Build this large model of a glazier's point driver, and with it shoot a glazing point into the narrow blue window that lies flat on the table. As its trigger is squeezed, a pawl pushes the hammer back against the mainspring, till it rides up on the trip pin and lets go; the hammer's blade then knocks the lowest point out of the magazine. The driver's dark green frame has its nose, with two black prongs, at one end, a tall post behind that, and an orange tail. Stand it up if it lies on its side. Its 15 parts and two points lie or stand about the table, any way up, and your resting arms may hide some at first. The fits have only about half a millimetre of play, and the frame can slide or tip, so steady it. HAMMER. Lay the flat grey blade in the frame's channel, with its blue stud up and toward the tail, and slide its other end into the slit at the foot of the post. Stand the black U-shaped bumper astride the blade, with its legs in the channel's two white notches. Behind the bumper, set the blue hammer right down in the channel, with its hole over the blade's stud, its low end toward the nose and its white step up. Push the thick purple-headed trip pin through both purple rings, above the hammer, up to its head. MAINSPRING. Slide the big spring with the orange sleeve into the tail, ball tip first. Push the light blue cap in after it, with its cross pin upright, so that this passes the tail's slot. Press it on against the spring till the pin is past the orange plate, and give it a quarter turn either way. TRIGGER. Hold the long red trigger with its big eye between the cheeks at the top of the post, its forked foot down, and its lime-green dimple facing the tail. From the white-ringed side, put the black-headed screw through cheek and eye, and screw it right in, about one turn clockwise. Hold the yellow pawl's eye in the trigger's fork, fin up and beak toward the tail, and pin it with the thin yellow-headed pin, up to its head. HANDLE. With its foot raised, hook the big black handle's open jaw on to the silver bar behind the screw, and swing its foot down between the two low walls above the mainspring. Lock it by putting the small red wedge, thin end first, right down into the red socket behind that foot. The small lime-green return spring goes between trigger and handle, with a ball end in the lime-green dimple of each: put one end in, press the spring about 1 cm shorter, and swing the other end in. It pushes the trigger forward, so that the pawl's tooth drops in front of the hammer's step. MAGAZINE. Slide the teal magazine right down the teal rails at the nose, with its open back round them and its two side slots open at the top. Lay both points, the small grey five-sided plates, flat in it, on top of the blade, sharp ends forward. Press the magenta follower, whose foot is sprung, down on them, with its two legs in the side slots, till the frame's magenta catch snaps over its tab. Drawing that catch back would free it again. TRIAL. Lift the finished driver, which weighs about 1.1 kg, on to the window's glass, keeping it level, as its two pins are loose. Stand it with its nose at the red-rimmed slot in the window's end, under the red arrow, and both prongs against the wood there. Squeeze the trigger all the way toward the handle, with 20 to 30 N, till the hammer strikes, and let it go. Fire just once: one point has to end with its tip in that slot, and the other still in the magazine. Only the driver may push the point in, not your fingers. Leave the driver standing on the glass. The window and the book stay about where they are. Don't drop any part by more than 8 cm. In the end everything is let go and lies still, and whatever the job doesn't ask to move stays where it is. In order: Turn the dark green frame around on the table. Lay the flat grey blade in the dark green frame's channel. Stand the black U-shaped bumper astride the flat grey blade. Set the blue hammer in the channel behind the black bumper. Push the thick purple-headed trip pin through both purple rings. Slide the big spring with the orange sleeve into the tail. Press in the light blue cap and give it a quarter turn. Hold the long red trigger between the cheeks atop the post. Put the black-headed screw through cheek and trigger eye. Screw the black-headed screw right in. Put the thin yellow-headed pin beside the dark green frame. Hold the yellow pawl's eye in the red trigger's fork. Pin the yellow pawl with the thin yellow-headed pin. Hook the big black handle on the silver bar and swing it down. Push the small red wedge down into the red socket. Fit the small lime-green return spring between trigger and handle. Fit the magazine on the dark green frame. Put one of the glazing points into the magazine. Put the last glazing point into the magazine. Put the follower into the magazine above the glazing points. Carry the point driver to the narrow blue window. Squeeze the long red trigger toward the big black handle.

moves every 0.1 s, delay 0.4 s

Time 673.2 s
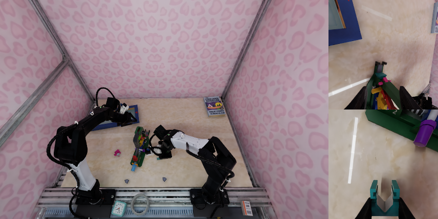C550 R494710332468595499482495598036 L450691380560576525579438499048

R508501497499501495490 L485508483516502515500
R508501497499500496490 L485506485518502516500
R506501497498500496490 L486508485515502514500
R505500497499500497490 L487505488514501514500
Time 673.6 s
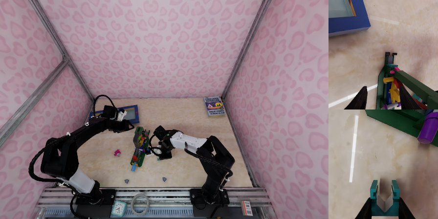C550 R495711332470595498483497598036 L445694367549580535587452488048

R503500499 L488504493513501512500
L489506492512501512500
L490505494510500510500
R498499501 L492504497509500509500
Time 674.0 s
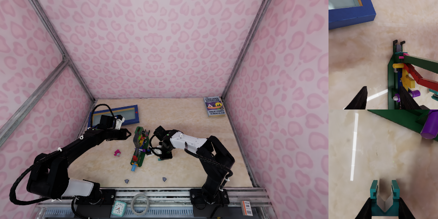C550 R497712331473596497483498599036 L441695359540580545592466480048

R498499501 L494502502506500506500
L495503503505500505500
L495503502505499505500
L495504499505499505500
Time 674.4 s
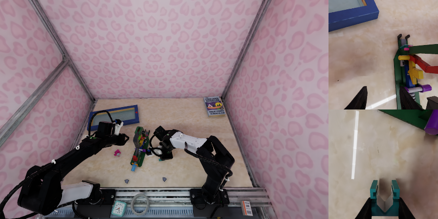C550 R497712331474597497483498599036 L438697354534578552594476475048

L495503498505500506500
L496502500505500505500
L497502502504500505500
L498502504502499503500
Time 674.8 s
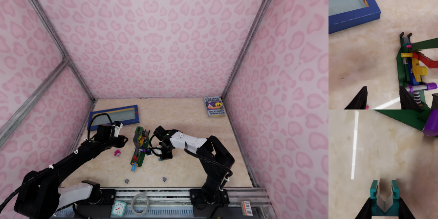C550 R497711331474597497483498599036 L437697352531578555595480474048

L499502506502499503500
L499502506
L499502506
L499502506
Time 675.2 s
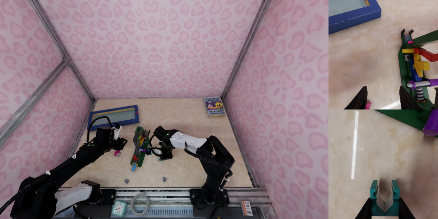C550 R497711331474597497483498599036 L436697350529577557595484473048

L499502505
L500503504
L500502502
hold
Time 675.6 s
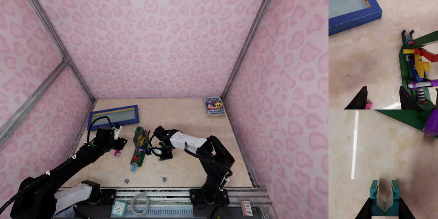C550 R497711331474597497483498599036 L436697351528576559595486473048

hold
hold
R500502500
R500504500
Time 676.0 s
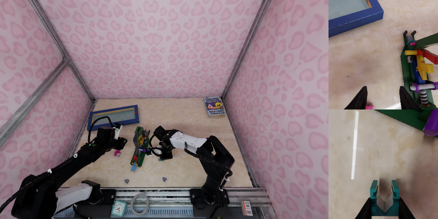C550 R497711331474597497483498599036 L436698352527576559595487473048

R501507499500499500490
R502509499
R503509498
R504510497
R505511496
R506511495
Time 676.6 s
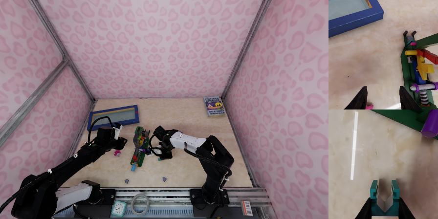C550 R496712332474596498483497598036 L436698352527576559595487473048

R506511494
R506509495
R505508495
R506507495
